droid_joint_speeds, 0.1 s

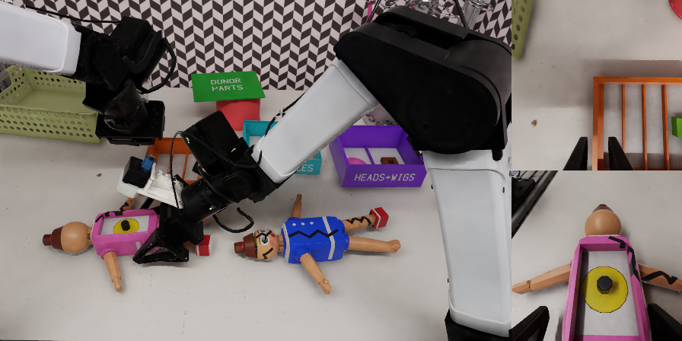R joints 50 116 59 14 -38 -30, 219 122 29, -12 83 -55, 99 12 -3, 90. L joints -28 99 69 -31 -15 -24, 387 148 87, 51 1 -86, 0 -100 -1, 17. Camera -157 -24 480, 76 -5 -65, -4 -100 3

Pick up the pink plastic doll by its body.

[0.00, 0.01, 0.01, -0.01, -0.01, -0.02, 0.04, 0.00, 0.00, 0.00, 0.00, 0.00, 0.00, 0.82]
